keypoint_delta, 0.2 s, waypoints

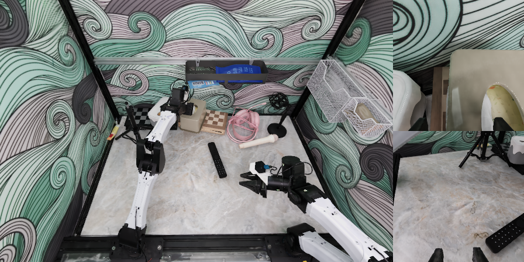R 184 688 340, -90 34 27, 29 0 96, 28. L -55 724 803, 23 60 77, 96 -1 -28, 60. Camera 878, 0 76 65, 100 0 0

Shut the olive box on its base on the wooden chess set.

R500500500501500504499500496 L480439479516476507508488510
